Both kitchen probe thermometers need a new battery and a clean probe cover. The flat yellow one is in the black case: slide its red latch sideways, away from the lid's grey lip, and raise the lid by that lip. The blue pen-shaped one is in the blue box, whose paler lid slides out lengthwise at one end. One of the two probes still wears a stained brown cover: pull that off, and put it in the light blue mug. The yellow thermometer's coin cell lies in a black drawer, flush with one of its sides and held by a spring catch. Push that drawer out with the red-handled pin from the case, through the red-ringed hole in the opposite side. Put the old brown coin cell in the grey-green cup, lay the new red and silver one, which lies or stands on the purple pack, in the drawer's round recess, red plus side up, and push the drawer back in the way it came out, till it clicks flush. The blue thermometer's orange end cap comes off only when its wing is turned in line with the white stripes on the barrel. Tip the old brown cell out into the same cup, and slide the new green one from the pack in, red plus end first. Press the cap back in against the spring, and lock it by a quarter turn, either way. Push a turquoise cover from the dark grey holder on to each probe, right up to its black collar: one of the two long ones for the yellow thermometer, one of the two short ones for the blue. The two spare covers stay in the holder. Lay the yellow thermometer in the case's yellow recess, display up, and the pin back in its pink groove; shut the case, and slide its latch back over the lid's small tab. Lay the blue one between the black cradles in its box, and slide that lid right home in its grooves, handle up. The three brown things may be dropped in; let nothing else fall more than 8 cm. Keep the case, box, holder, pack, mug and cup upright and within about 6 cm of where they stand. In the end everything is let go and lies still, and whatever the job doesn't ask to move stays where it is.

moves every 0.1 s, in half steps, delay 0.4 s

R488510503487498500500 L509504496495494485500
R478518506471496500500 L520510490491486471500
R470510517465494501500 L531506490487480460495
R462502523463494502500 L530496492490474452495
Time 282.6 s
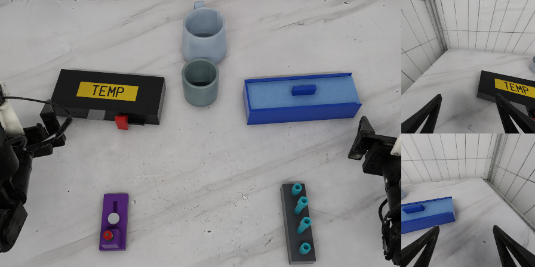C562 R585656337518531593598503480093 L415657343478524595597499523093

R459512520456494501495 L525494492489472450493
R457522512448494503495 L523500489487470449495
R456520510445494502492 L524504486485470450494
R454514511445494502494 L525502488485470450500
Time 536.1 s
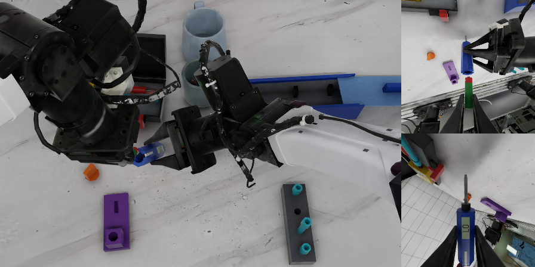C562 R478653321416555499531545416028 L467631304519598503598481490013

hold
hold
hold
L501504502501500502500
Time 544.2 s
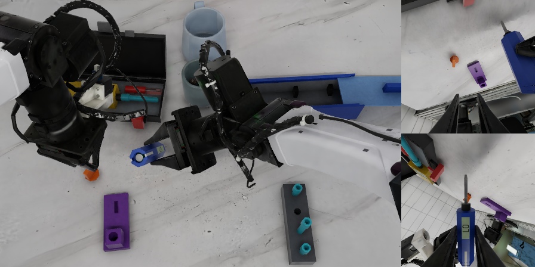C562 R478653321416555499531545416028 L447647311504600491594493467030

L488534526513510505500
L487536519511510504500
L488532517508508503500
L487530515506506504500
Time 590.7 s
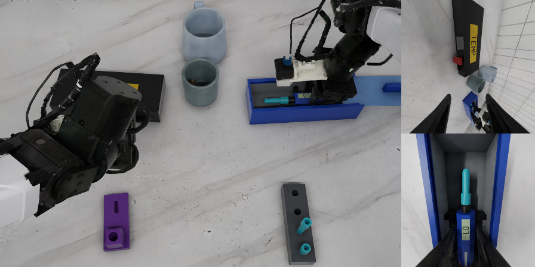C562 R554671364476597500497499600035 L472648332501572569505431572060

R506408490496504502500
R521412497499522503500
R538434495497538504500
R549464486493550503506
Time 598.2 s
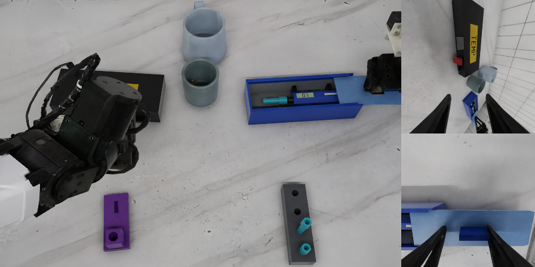C562 R590664363498596529600501502069 L472648332501572569505431572060

R428494479
R422492480
R417492480
R423492479
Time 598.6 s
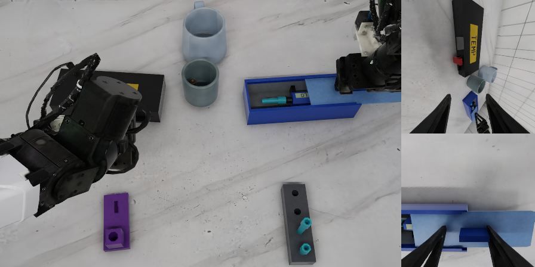C562 R576664364498596529600501504069 L472648332501572569505431572060

R436494482
R456494483
R466492485
R470492488497502499500
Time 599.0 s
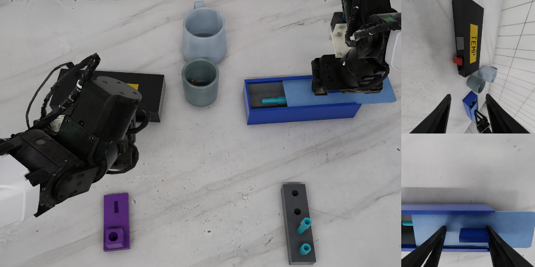C562 R564664363498596529600501504069 L472648332501572569505431572060

R477492489
R473492491
R475492494
R476492496
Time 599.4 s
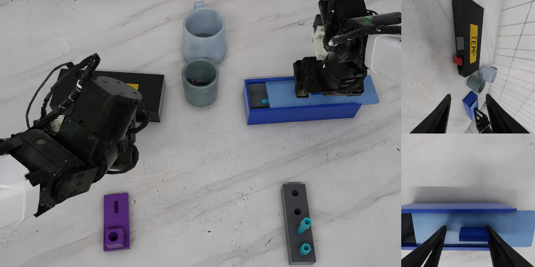C562 R557664362497596529600502503069 L472648332501572569505431572060

R476494496
R479496497
R480498496
R480498496
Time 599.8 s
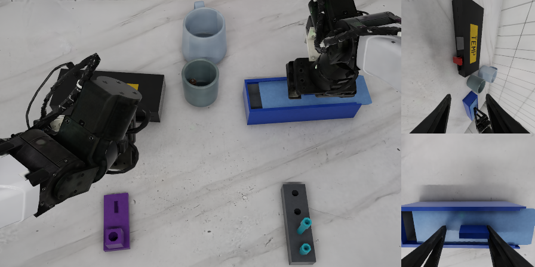C562 R553663361497596528600502503069 L472648332501572569505431572060

R488498497
R492496497
R497496499
R497496499
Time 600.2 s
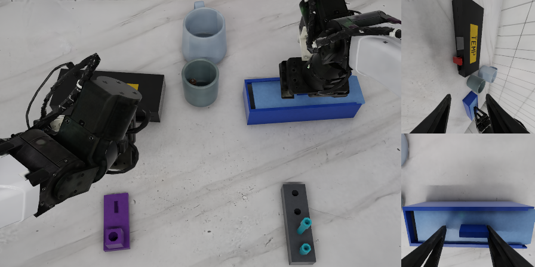C562 R550663360496596528600503504069 L472648332501572569505431572060

R497496499
R497496499
hold
hold
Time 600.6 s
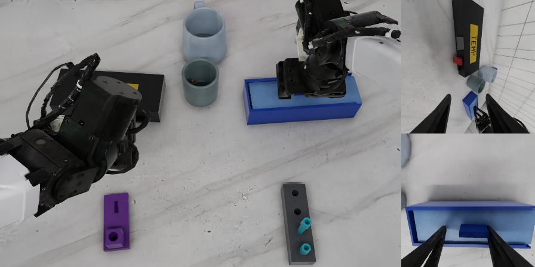C562 R549663360496596528600503503069 L472648332501572569505431572060

hold
hold
hold
R496500500
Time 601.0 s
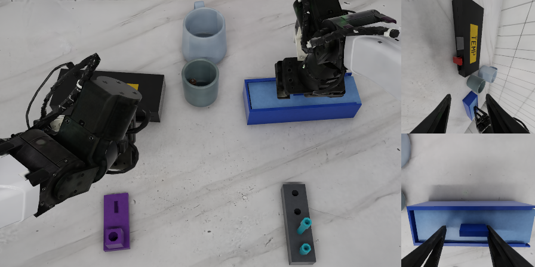C562 R548663360497596528600502503069 L472648332501572569505431572060

R488500499
R488500499
R493502499
R496502500
R496500500
R496500500
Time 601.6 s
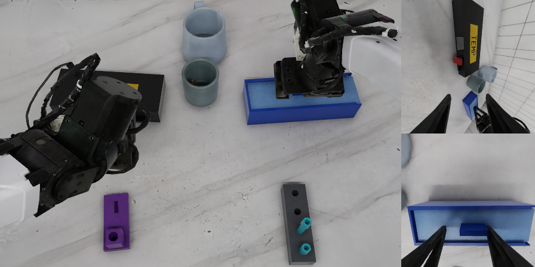C562 R548662360498596528600501503069 L472648332501572569505431572060

R496500500
R496502500
R496500500
R496500500
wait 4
R505488497501496502500
R515474495502496499500
R519448493
R523424491
R517404494
R516394497507498501500
R517414494507500501500
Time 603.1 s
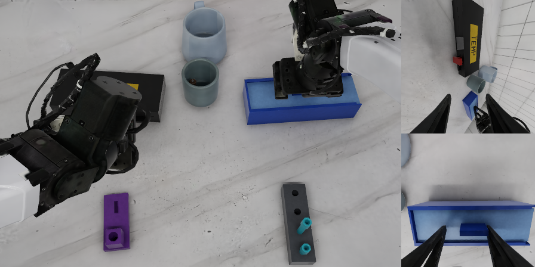C562 R548662360499596528600501503069 L472648332501572569505431572060

R518442491
R520464490
R519472493
R519472498
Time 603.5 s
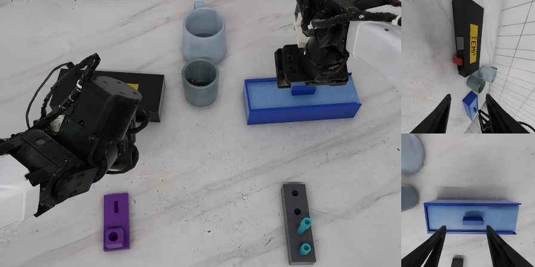C562 R547653361497596528600501505069 L472648332501572569505431572060

R517472498
R517472498
R518472500
R515472499506500499500
